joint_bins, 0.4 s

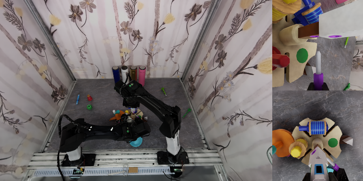R joints 48 110 114 -87 14 54, 282 -46 212, 25 -6 -97, -13 -99 3, 22. L joints -75 105 69 -19 -46 -114, 223 -89 121, 80 -23 -56, 39 -50 77, 10. Camera -141 -59 877, 64 -1 -77, -2 -100 0

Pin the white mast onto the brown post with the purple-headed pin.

128 127 124 131 128 128 0 128 128 128 128 128 128 0
